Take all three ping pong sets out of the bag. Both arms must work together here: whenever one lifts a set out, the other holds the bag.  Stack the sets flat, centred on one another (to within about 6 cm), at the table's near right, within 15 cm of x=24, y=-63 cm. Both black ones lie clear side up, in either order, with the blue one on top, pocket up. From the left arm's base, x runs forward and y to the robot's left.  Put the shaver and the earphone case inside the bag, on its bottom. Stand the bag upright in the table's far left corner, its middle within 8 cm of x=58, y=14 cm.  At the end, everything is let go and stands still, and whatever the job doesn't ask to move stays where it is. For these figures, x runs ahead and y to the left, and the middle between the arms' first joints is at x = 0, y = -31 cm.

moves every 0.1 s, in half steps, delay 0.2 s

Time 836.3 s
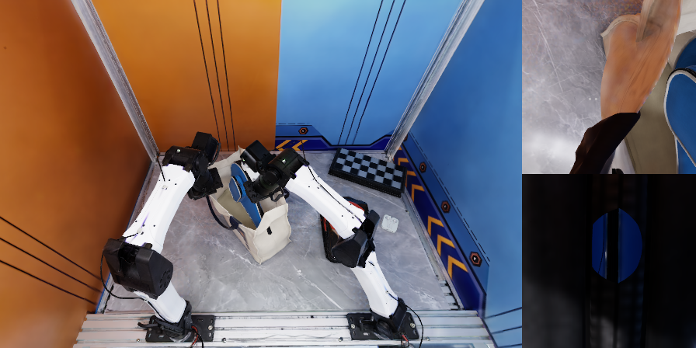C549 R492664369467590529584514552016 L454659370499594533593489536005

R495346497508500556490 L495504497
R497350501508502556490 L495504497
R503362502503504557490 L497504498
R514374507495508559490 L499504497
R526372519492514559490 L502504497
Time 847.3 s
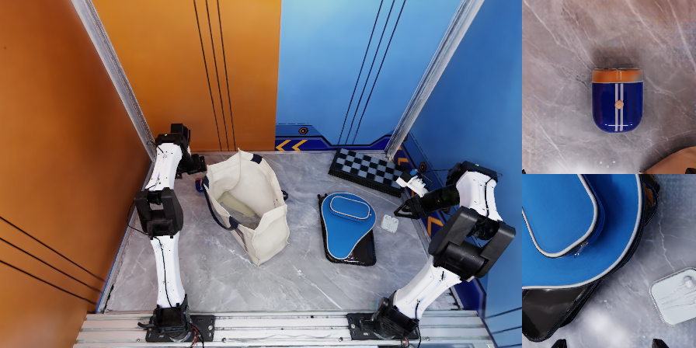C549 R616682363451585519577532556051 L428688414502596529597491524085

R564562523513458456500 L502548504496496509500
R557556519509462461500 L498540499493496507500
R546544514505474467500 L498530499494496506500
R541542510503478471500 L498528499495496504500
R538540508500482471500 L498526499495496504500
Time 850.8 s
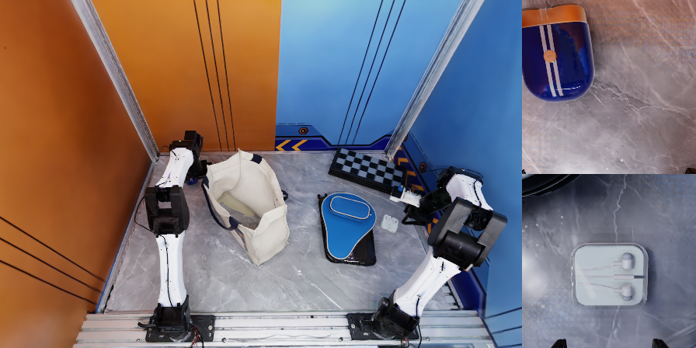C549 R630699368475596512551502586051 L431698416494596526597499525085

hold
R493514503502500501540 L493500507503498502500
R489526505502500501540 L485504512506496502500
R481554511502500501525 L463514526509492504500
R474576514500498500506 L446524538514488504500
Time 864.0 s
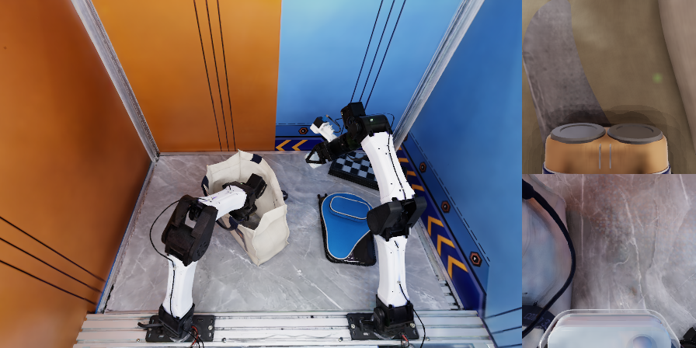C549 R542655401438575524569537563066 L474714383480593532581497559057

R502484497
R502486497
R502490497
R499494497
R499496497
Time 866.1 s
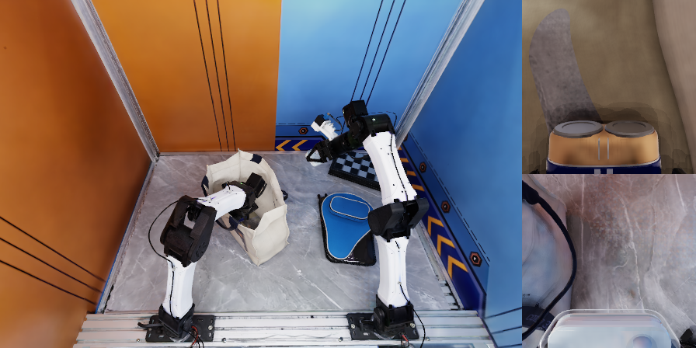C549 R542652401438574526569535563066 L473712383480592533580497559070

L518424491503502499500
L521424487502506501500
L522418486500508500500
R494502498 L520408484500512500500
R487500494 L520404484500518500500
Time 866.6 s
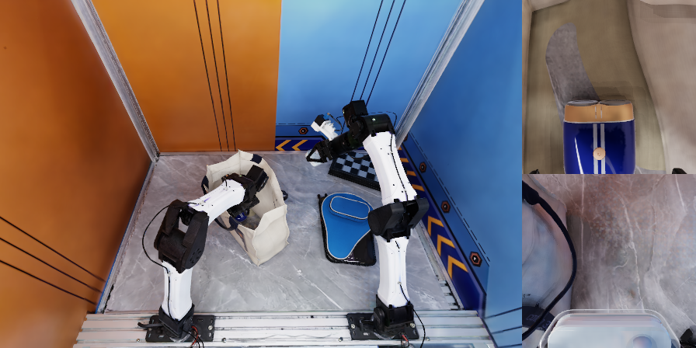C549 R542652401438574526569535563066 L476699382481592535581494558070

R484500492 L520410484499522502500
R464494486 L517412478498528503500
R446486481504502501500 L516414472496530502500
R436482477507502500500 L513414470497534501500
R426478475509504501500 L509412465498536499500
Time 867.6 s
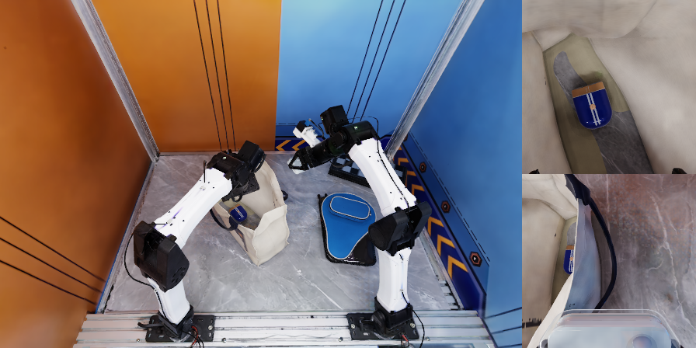C549 R525651391439575525570536562066 L478662376494588547594490532070

R429486484507512500500 L505426467501536498500
R440486486507508500500 L503436473502528497500
R439482483508508503500 L493442471502526497500
R440482486506510502500 L483456467499524497500
R429480484509512501500 L477456463499524497500
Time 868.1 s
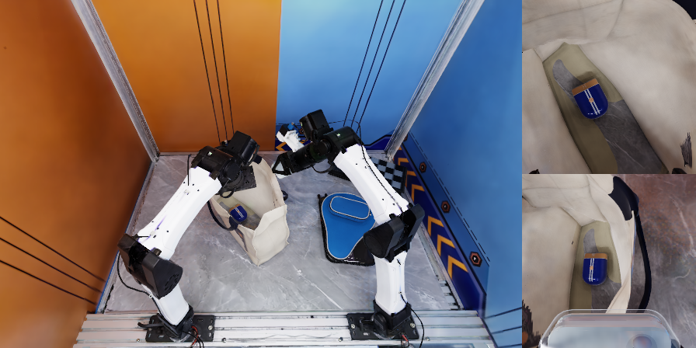C549 R512650385440575527571535561066 L477650371502587550598489516070

R441480487509508501500 L487464472501520496500
R434484487508508503500 L477474466503516495500
R433490492506510502500 L465486462502514497500
R425496491506512499500 L452494456502512497500
R418524482499506494500 L450496460503510495500
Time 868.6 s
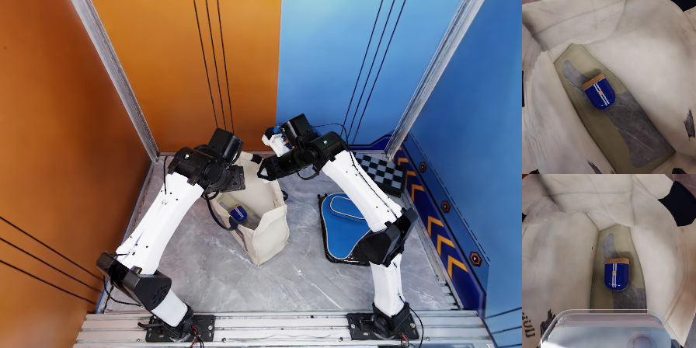C549 R501646379440574530573534560066 L470642364506586551599489507070

R424560473490504486500 L452500461503510495500
R451574484485504483500 L472504477503510495500
R473588487481502478500 L483504486503510495500
R487598484479500477500 L487504491503510495500
R490600479478496476500 L484506492502508494500
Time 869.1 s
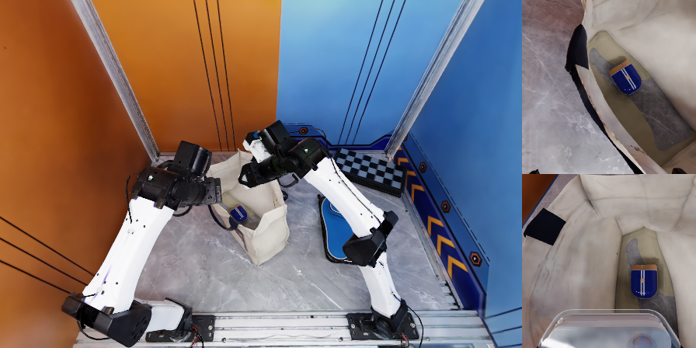C549 R487647372441575529573534560066 L457641354507584553599489506070

R488610475476492475500 L486502493503508495500
R487616472477490473500 L490498493504508493500
R490624472476488472500 L493500496503510495500
R492634476478488468500 L496500499503508495500
R493636481482488466500 L499502502502508494500
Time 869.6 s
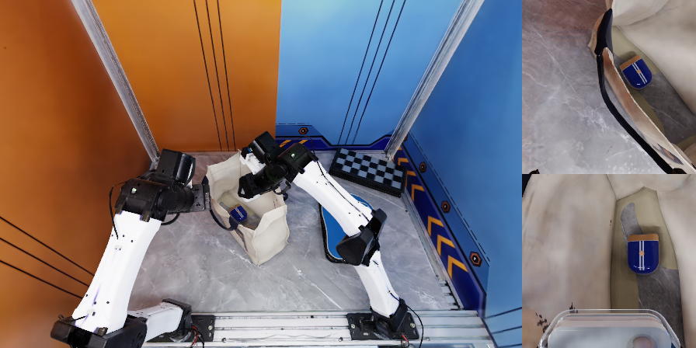C549 R487660368450585519576532557066 L450642350507584554599488506070

R496634485483488465500 L501502503502508494500
R501634491489490462500 L504502505502508494500
R508632498493492460500 L507502507501508496500
R511624502498494460500 L509500508501508496500
R511624505499494461500 L509502508501508496500
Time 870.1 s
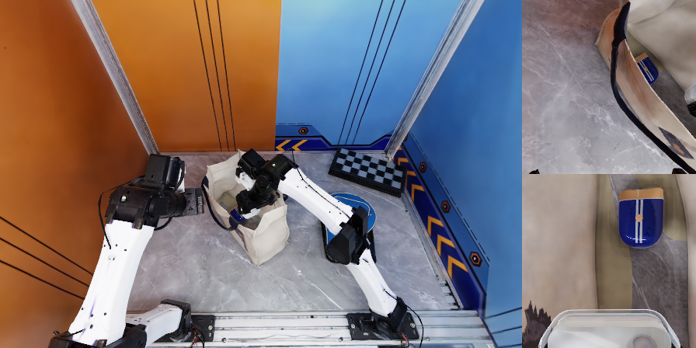C549 R486679364465593507578525557066 L446642347507583555599488506070

R511628505500496464500 L509502508501506496500
R509610504500496471500 L510502507502506494500
R507602504500498478500 L509500508502506494500
R499596509501500484500 L509500511501506496500
R496594509501502488500 L511500512501506496500
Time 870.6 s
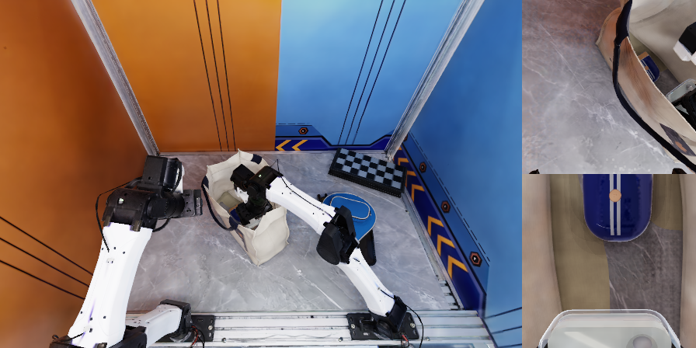C549 R488696364481598506581512558066 L446642346507583555599488505070

R494578506499502490500 L513500513501506496500
R495574504499502490500 L511500512501506496500
R496568502501502491500 L511500512501506496500
R498570499499502490500 L511500512501506496500
R499570497499502490500 L511500512501504496500
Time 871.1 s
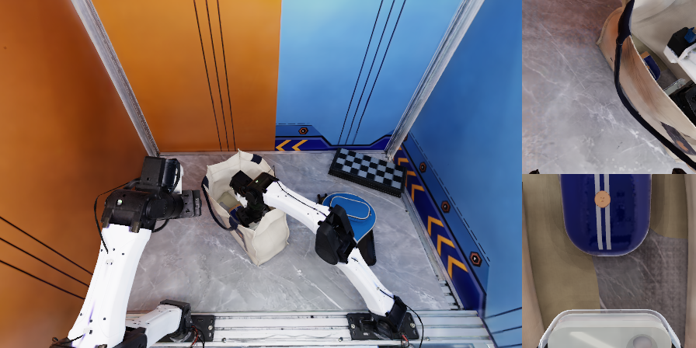C549 R487704366483598507582510557066 L445642346508583555599488504070

R497560501500502493500 L508500510
R498556499498502492500 L504500508
R501556498498502492500 L501498506
R501558498498502492500
R502560497497500491500
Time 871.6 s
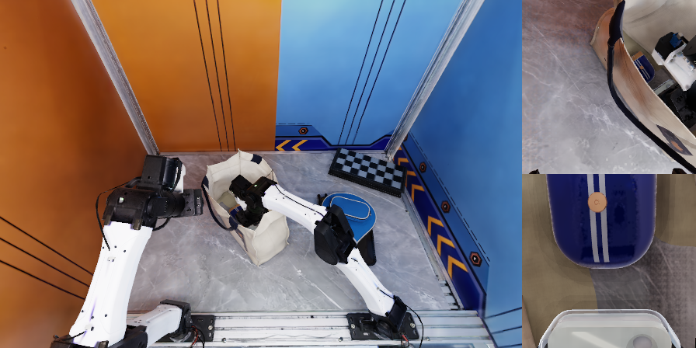C549 R487708366483598508583510555066 L447642347510583555599486502070

R502554497498500489500
R502548497498500489500
R503548495497500491500
R503544495498500492500
R502542497498500492500
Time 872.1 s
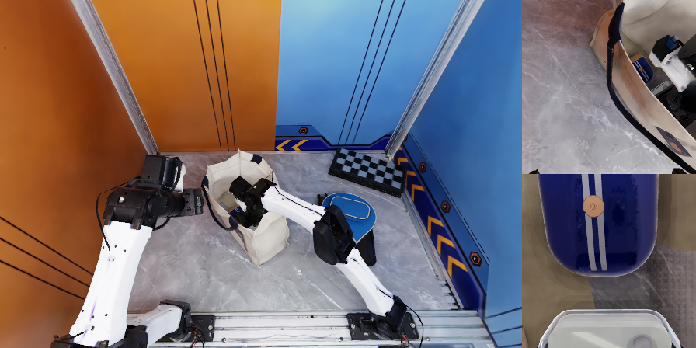C549 R487710366483598508583510555066 L447642348511583555599486502070

R503538495498498492500
R506530494498500492500
R504514498
hold
R504502501
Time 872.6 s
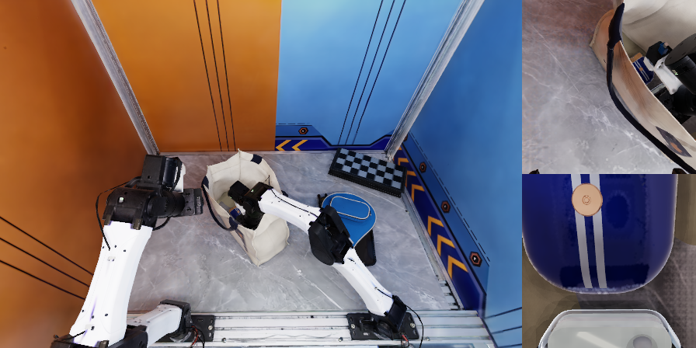C549 R487715366487599507583507555067 L446642348511583555599486502070

hold
hold
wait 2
R503500499498500499514 L501500498500500500495
R503500499498500499514 L501500498500500500495
R503500499498500499509 L501500498500500500491
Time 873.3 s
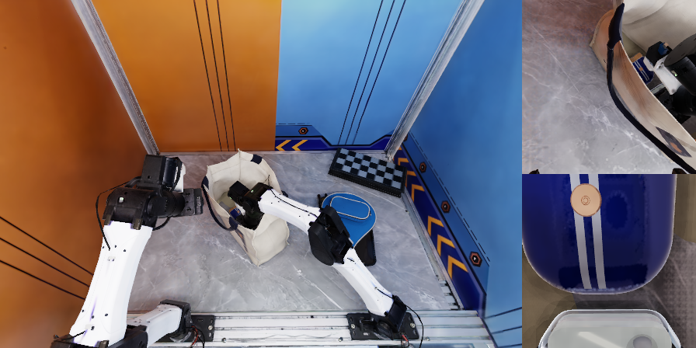C549 R487716366487599508583507555068 L446642348511583555599486502070

L501500498500500500494
hold
hold
hold
R497496501
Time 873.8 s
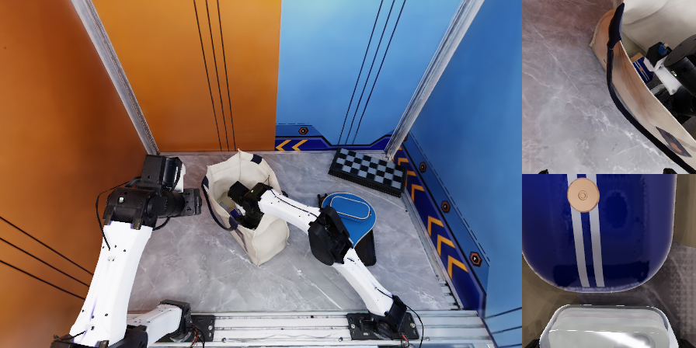C549 R487716366488599507583506555079 L446642348511583555599486502060

R497484501
R497472501501496503500
R500444500502494504500
R502420497501490506500
R503426495501490506500
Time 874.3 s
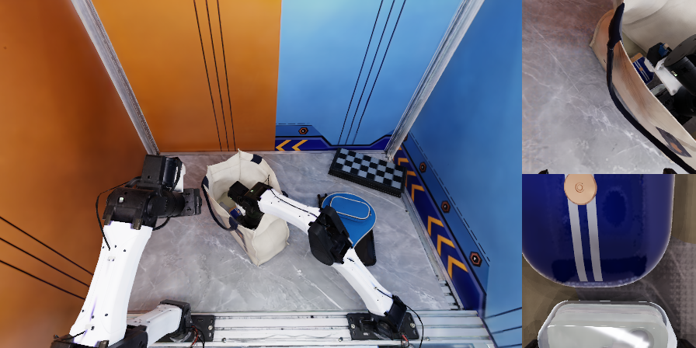C549 R487715365489599506583506555079 L446642348511583555599486502060

R502412494502492508500
R506402492499492512500
R503380492501492517500
R500370493502494526500
R499364490501496532500
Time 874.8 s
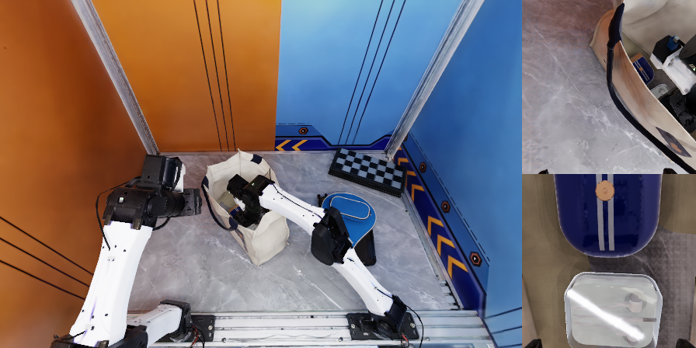C549 R487705365487599506581507558079 L446642348511583555599486502060

R498358489502498537500
R493352496507498540500 L506500502500498500500
R490350501510500543500 L514502504502496501500
R489356505513502542500 L518502505503494502500
R488358514518504541500 L533504512506484502500
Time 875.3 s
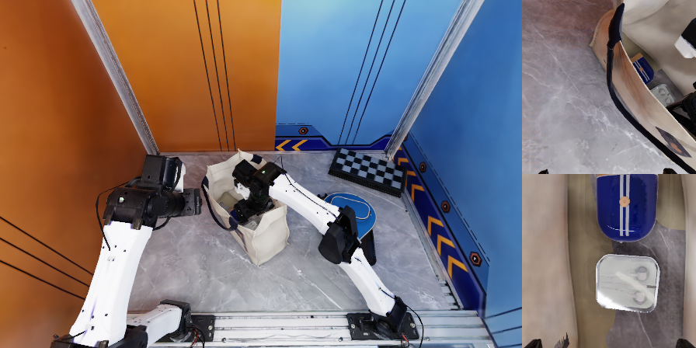C549 R487688364473596505580519557079 L447642348510583555599486502060

R490356522524506540500 L544508520508476503500
R490356529527508539500 L551512524509472504500
R494352534531510540500 L546520533508462506500
R498348539532512538500 L541524537508454506500
R501352539533512537500 L534524535510452507500
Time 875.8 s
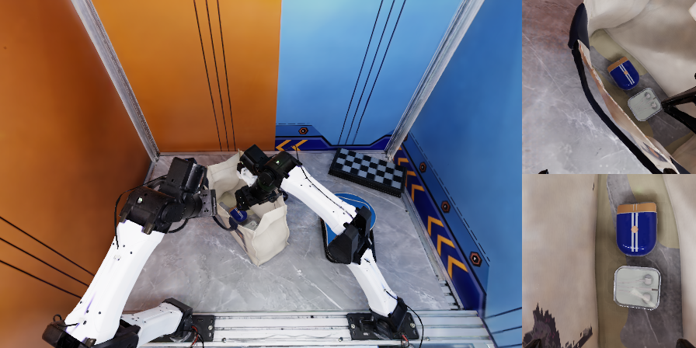C549 R486672367459590513578527556079 L458642348507581559599487505060

R516358544533512534500 L519526532511448505500
R536374548529512529500 L506526531512444503500
R538388544527512525500 L495520526511450502500
R551396546523510523500 L490524522508452503500
R562402541523508520500 L487528516505456503500
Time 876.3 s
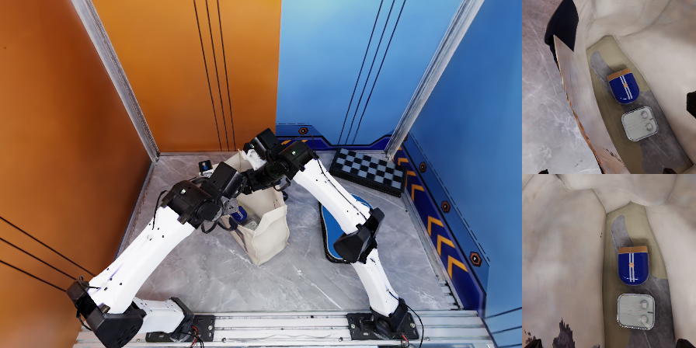C549 R489657374449582526578531554079 L466648352491579560596490528060

R570410539519506518500 L485530512502456504500
R577418539519504515500 L484532509501458506500
R574426537517500514500 L483534508501458506500
R569436529514498512500 L484530506501460506500
R549444516513496509500 L485520504501468506500
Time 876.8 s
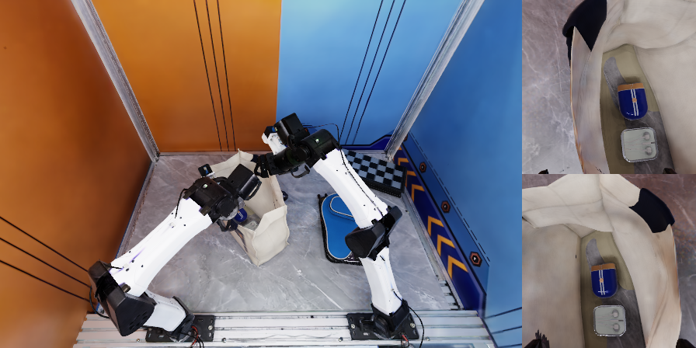C549 R503649385449578535582532548079 L466654355477578558586488550060

R543444507512494508500 L486516503500472507500
R536442504513494509500 L487512501502476508500
R533442505512494511500 L487514501501478510500
R532456507509496508500 L486514500499480509500
R528456504510496507500 L486512500499484509500
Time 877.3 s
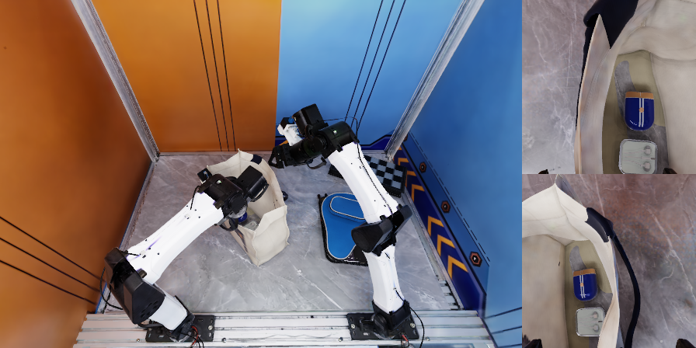C549 R513646390449577537583532546079 L466658357468579553576487564060

R518462505510494507500 L486508500499486509500
R512474503508494506500 L486506500499488509500
R510480507507494504500 L486508500498488511500
R513484509505496503500 L488508499498490511500
R513482509507496504500 L488508499497490512500
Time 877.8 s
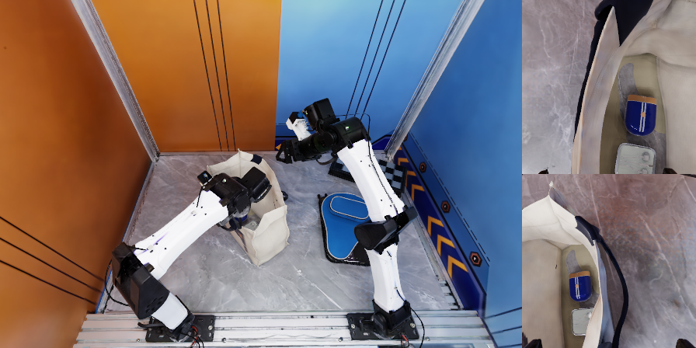C549 R519642392448576539583533546079 L466660357465579551570486570060

R510484507505496503500 L487504498497492512500
R503486502505494503500 L487502498498494511500
R499482502507494504500 L485502497498496511500
R497486501506494506500 L485500497498496511500
R497486501506494506500 L488502497498498511500
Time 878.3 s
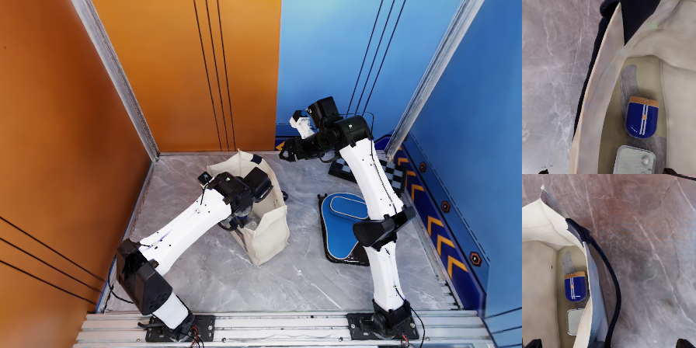C549 R521642393448576540583532546079 L466661358463578550567486573060

R497480501507496504500 L492502497497498508500
R497460501514496507500 L496500499
R497460501513496506500
R498484499505498503500
R501492498
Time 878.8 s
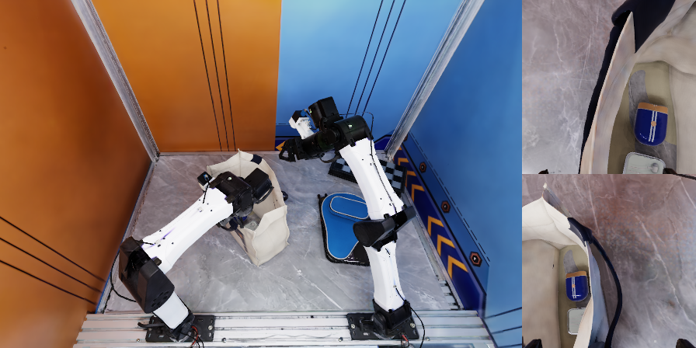C549 R521641393447575539582533547079 L464661357458577548567490574060

R500508500
R502508501
hold
hold
hold
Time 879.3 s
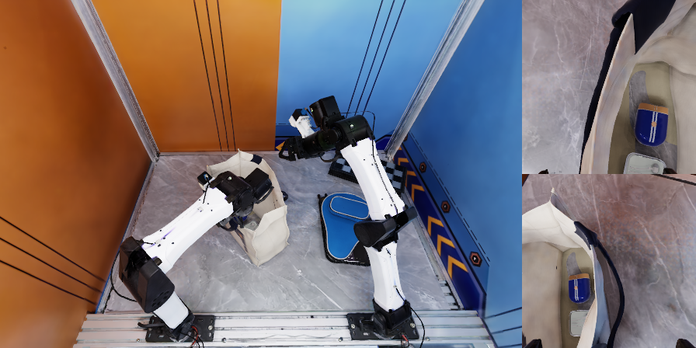C549 R521640393446574540581533549079 L464661357458577548567490574060

hold
hold
R501506498
R501506498
R501506498
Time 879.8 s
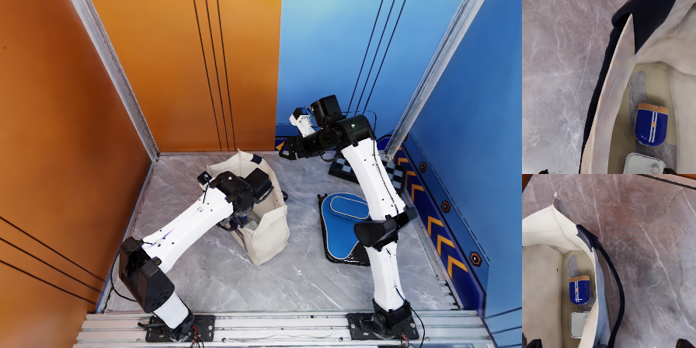C549 R521639393445573541581533549079 L464661357458577548567490574060

hold
hold
L502502501500500500460
L500502500500500500460
L500502500500500500460
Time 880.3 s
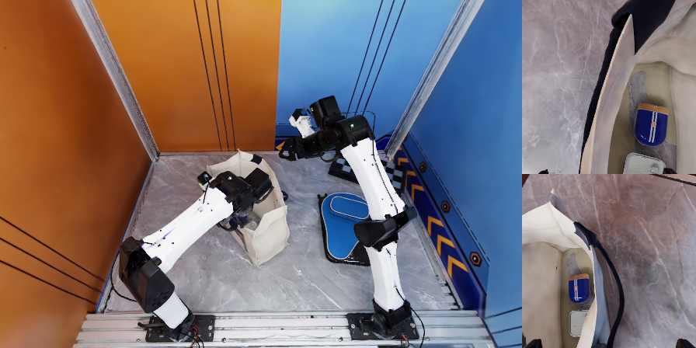C549 R521640393446574540581533549079 L464661357458577548567490574051

R500494500 L502502501501500498479
R500494500 L505502503502502497493
R500494500 L502500504502500497494
R500494500 L503500502504500498494
R500494500 L505500503504500498494
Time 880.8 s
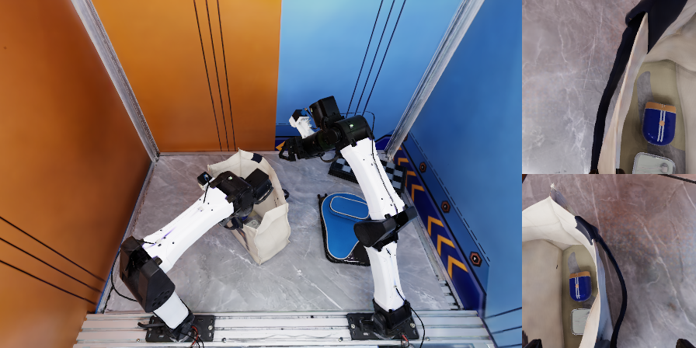C549 R521641393446575539581533548079 L464661357457577547567492574007

R500494500 L502494504
R500494500 L501490506
R500494500 L489480512502502497494
R500494500 L478468519502504497494
R500494500 L457458532504508498494
L439450541504510498494
L443450534505512496494
R500510500 L441452538508514496494
